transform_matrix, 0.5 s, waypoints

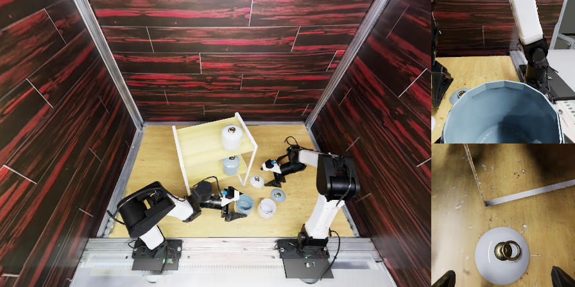R 319 -193 51, -1 76 -65, 100 1 0, 86. L 137 -53 148, -10 -99 -11, -100 10 2, 75. Camera -114 59 876, 62 0 -78, 0 -100 0
right matrix: -0.007 1.000 -0.013 0.319 0.645 0.014 0.764 -0.193 0.764 -0.003 -0.645 0.051; gripper: 0.086
left matrix: 0.005 -0.995 -0.097 0.137 -0.107 0.096 -0.990 -0.053 0.994 0.015 -0.106 0.148; gripper: 0.075

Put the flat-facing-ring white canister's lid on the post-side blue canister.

right matrix: 0.008 1.000 -0.006 0.317 0.647 0.000 0.762 -0.163 0.762 -0.010 -0.647 0.020; gripper: 0.087
left matrix: 0.004 -0.995 -0.097 0.137 -0.105 0.097 -0.990 -0.054 0.994 0.014 -0.104 0.148; gripper: 0.058
